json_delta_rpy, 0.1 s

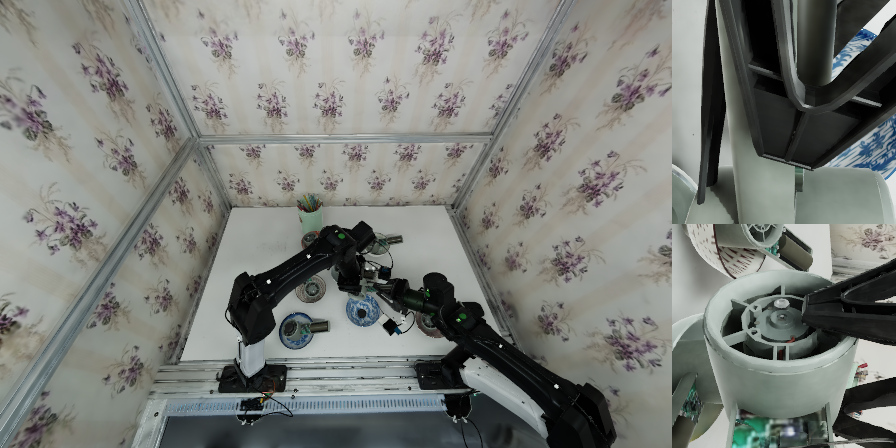R 208 -87 190, 48 80 -37, 16 34 93, 36. L 230 -20 190, -3 -29 -96, -98 21 -4, 57. Camera -122 58 896, 65 -2 -76, -2 -100 1

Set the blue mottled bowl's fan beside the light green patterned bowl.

{"right": {"position": {"x": 0.5, "y": 0.2, "z": 1.8}, "rotation": {"roll": 0.1, "pitch": -0.6, "yaw": 0.0}, "grip": 0.00}, "left": {"grip": 0.18}}
